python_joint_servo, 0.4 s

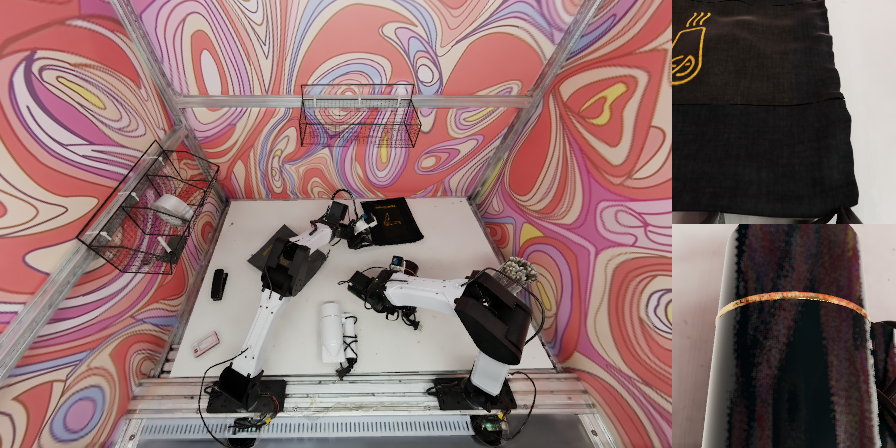R joints 51 109 64 -54 44 73, 279 -149 45, 49 -51 -70, -42 -85 32, 64. L joints -26 152 120 -17 47 38, 508 -70 22, 11 -85 -52, -99 -14 2, 50. Camera -60 62 799, 64 0 -77, -1 -100 -1
right.servo_j([0.897, 1.897, 1.125, -0.935, 0.771, 1.273])
right.gripper.move(0.064)
left.servo_j([-0.455, 2.644, 2.094, -0.300, 0.814, 0.659])
left.gripper.move(0.050)

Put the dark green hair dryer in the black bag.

right.servo_j([0.837, 1.503, 0.783, -0.523, 0.737, 0.643])
right.gripper.move(0.050)
left.servo_j([-0.558, 2.295, 1.758, -0.443, 0.431, 0.580])
left.gripper.move(0.007)
